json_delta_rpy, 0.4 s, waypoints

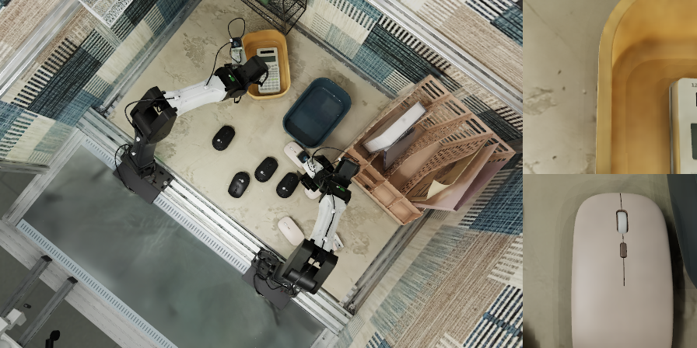R 361 -149 57, 13 60 -79, 99 -14 6, 70. L 503 246 70, 53 39 -75, 68 -72 11, 66. Camera 202 -97 1187, 3 5 -100, 62 -79 -2

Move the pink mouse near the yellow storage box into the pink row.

{"right": {"position": {"x": 8.2, "y": 20.3, "z": -34.1}, "rotation": {"roll": -0.4, "pitch": 0.4, "yaw": -1.3}, "grip": 0.74}, "left": {"position": {"x": -0.1, "y": 0.0, "z": -0.5}, "grip": 0.69}}
